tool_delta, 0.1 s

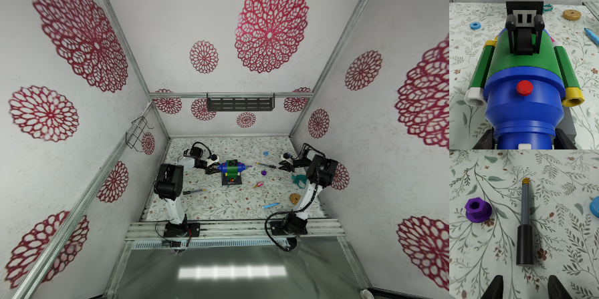R 420 830 542, -75 61 24, 30 0 95, 38. L -41 768 486, 90 42 5, 5 0 -100, 51. Camera 878, 0 76 65, 100 0 0

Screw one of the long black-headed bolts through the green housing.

R499500502499500501501 L500500500500500500459
